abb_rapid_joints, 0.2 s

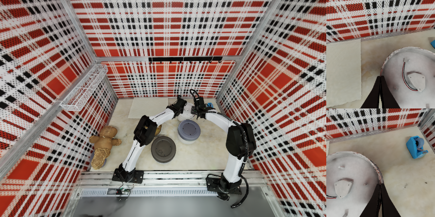R joints 20 115 87 -23 18 21, 510 -176 120, 66 -10 -74, -15 -99 0, 4. L joints -37 133 110 -20 -21 -19, 532 -16 121, 76 -11 -64, -14 -99 0, 4. Camera -49 62 796, 64 6 -77, 8 -100 -1
T_ROB_R: MoveAbsJ [20.5,115.2,87.2,-23.1,18.3,21.0], vmax, fine, tool0;
T_ROB_R: g_MoveTo 4.3;
T_ROB_L: MoveAbsJ [-36.9,133.0,109.8,-19.9,-21.3,-19.3], vmax, fine, tool0;
T_ROB_L: g_MoveTo 3.8;

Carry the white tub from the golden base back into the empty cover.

T_ROB_R: MoveAbsJ [20.6,114.4,83.7,-19.5,19.0,21.6], vmax, fine, tool0;
T_ROB_R: g_MoveTo 0.0;
T_ROB_L: MoveAbsJ [-37.2,133.1,107.8,-17.0,-21.1,-18.9], vmax, fine, tool0;
T_ROB_L: g_MoveTo 0.0;
